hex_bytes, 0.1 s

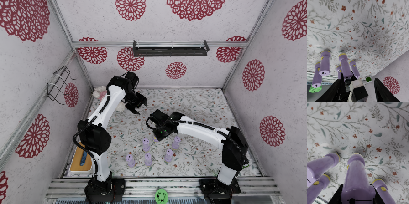R 37 753 379, -20 95 24, 82 3 57, 37. L -65 644 485, 42 90 9, 63 -36 69, 58. Camera 888, 0 77 64, 100 0 0

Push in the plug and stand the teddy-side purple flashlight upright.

8008008007FA7F7803FFF7FB8008058008008005F4
